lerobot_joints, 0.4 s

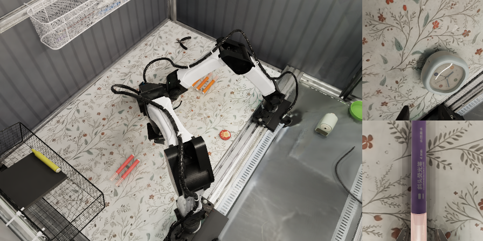R joints 42 130 92 -29 22 38, 413 -10 17, 50 -3 -87, 0 -100 4, 24. L joints -31 91 77 -79 9 14, 215 149 155, -12 -10 -99, -70 -70 16, 30. Camera -95 497 998, 32 -44 -84, -81 -59 0
{"right_j1.pos": 42.0, "right_j2.pos": 129.6, "right_j3.pos": 91.6, "right_j4.pos": -29.4, "right_j5.pos": 21.5, "right_j6.pos": 37.6, "right_grip.pos": 25, "left_j1.pos": -30.7, "left_j2.pos": 90.7, "left_j3.pos": 76.8, "left_j4.pos": -78.7, "left_j5.pos": 8.6, "left_j6.pos": 14.4, "left_grip.pos": 32}

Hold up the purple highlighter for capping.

{"right_j1.pos": 39.0, "right_j2.pos": 113.8, "right_j3.pos": 91.9, "right_j4.pos": -42.4, "right_j5.pos": 20.1, "right_j6.pos": 34.6, "right_grip.pos": 32, "left_j1.pos": -30.7, "left_j2.pos": 90.7, "left_j3.pos": 76.8, "left_j4.pos": -78.7, "left_j5.pos": 8.6, "left_j6.pos": 14.4, "left_grip.pos": 33}
